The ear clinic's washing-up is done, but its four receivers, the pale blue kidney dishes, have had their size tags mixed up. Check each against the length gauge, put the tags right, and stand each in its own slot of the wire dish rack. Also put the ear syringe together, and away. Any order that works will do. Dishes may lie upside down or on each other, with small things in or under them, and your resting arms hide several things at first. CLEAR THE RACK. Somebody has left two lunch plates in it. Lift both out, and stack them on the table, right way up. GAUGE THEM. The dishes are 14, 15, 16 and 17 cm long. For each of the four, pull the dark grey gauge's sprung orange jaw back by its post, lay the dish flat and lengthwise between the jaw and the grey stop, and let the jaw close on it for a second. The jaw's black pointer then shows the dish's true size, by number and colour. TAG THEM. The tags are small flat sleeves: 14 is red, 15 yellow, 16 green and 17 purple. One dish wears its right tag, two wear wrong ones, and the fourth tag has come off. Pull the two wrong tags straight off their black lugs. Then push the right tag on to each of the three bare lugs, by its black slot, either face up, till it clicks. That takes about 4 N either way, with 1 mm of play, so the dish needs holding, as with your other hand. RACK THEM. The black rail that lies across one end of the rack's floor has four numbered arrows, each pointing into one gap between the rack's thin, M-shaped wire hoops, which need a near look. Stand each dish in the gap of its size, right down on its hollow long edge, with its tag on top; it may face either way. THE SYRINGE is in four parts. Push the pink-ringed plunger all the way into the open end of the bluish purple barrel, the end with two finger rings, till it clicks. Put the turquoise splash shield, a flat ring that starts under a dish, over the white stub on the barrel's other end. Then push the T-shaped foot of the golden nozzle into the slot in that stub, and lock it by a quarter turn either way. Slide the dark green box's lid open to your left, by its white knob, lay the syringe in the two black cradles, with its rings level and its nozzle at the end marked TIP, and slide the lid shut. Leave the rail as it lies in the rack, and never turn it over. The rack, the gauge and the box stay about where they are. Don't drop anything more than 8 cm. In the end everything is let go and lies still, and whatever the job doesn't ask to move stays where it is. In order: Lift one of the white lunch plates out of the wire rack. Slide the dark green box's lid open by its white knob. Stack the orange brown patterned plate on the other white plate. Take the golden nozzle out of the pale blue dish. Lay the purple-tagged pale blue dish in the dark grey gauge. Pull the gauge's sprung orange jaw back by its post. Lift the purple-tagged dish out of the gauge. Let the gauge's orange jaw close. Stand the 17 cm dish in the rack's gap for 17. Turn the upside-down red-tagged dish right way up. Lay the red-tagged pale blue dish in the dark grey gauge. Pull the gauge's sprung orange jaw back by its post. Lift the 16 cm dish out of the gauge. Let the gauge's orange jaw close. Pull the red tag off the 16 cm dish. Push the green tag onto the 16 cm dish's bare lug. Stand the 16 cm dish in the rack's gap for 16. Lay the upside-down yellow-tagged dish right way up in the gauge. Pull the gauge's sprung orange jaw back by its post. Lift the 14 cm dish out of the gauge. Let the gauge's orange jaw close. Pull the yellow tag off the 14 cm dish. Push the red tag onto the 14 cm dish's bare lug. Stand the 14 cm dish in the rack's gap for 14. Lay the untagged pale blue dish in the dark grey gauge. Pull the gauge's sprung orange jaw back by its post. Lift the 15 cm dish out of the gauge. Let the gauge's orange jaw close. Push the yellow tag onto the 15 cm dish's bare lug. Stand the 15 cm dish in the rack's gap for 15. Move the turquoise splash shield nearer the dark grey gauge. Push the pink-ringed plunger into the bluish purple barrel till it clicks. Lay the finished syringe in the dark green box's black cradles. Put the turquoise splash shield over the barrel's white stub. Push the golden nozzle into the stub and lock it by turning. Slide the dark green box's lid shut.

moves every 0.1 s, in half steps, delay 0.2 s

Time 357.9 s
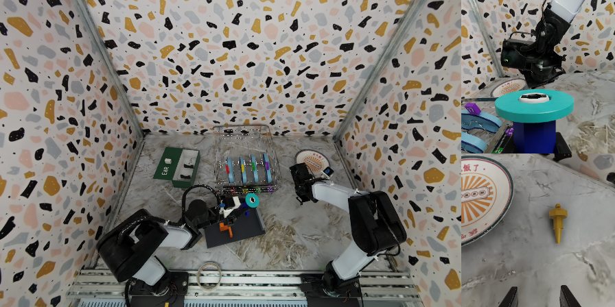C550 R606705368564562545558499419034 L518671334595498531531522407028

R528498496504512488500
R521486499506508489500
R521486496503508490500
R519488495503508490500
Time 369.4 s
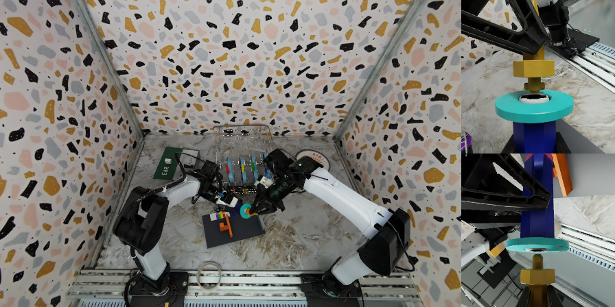C550 R519669319436571472576563487013 L513680331588532464454532417028

hold
hold
R499500502
R498502503
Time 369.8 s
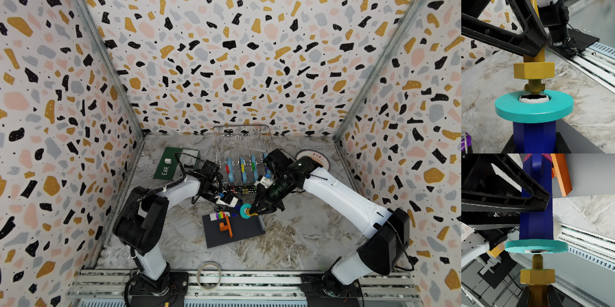C550 R519669320436572472576563486013 L513680331588532464454532417028

R495504506
R492506507498500499490
R491504508
R493504509
R493498509 L501492498
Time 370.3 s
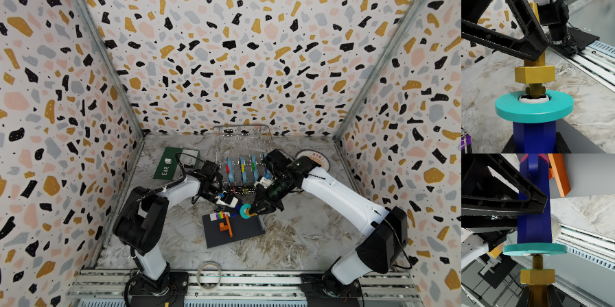C550 R519670320437572471577562485013 L512680331587534464454531417028

R494496508 L503490500
R494496508 L504490498
R494496508 L502490497
R494496508 L502490497
R495496506 L503490500
R496496505 L503492500
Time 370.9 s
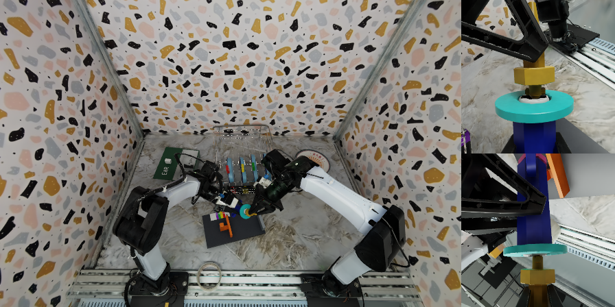C550 R518671320437572471577561484013 L512681331587535465454531417028

R499496502 L503494500
R502496501
hold
hold
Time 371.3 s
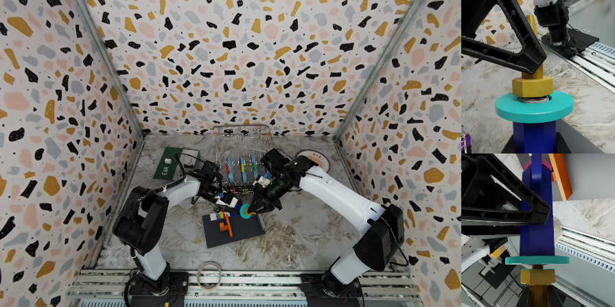C550 R518671321436572471577562485013 L512680331588532464454532417028

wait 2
R496508505
R493516509
R493516509
R494512508
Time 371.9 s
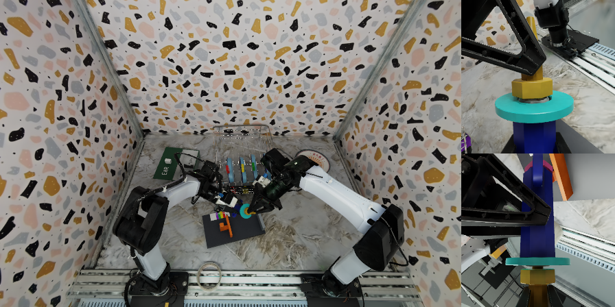C550 R517671321436572471577562485013 L513679331588532464454532417028

R494508508 L502498504503498500490
R494506511500500503490 L501496508504494498490
R492500514500504510490 L502488517510486497490
R491496515498504516490 L502482524516478495490
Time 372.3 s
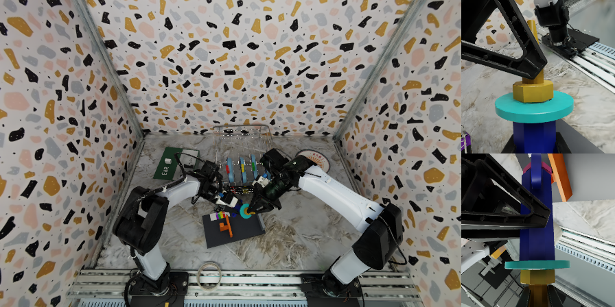C550 R517671322437572471577562485013 L513680331588532464455531417028

R487488517496506525490 L501470534525468491490
R485482519493508532490 L503458545531460486490
R486476522491508538490 L504450551536452483490
R486470522490508543490 L501440557540448481490
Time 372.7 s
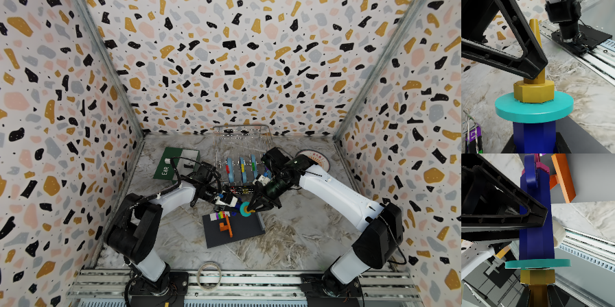C550 R517670323433569472574565481013 L512679333591533475463535414028

R487464520490508545490 L498432562546442480490
R488460521489508547490 L495428562550438478490
R491460518484506546490 L492430562552434479490
R495458516480504545490 L491430561553432481490
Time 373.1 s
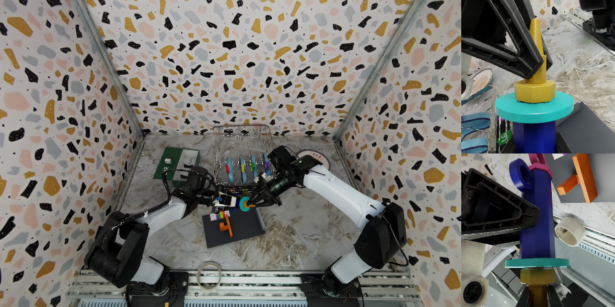C550 R516667327421555473561574472013 L510675337595530499485546413028

R495458516477502543490 L487432559553434481490
R496458515477502540490 L483434558552434482490
R495462514476500537490 L479440552548438484490
R496468512476498534490 L479446547542440485490
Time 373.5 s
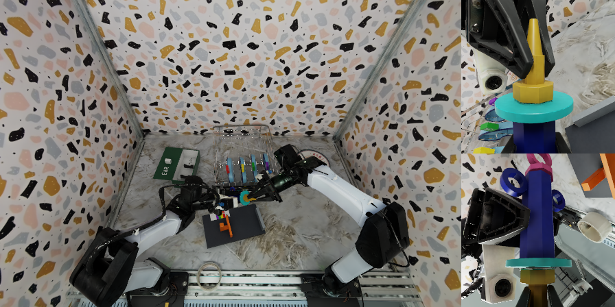C550 R515663331412540473547579461013 L509671341593524528508561421028

R494472508478496531490 L479452540537448485490
R496474505482494529490 L480456532534454486490
R497480500487494523490 L485468519526470490490
R498488499492496517490 L492478507519480492490
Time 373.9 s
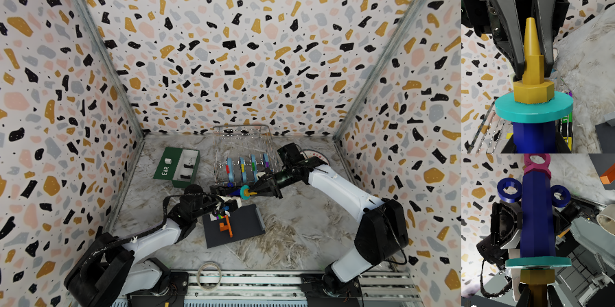C550 R515660334408528474538578451013 L509667345586516549524571434028

R498490493496494515490 L494482505515486494490
R499492492497494513490 L493482502515488494490
R498490493500494513490 L492480504515490494490
R498490493500494513490 L492480504515490494490
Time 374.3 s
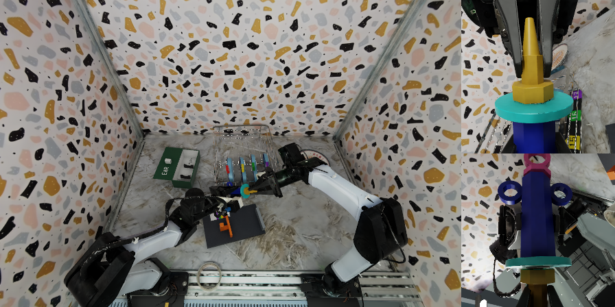C550 R515659335407524474535577447013 L508667346583514554528573438028

R498490493500494513490 L492480504515490494490
R498490493500494513490 L492480504513490493490
R498490493500494513490 L494480505512492494490
R499490494500496510490 L494482505511494496490
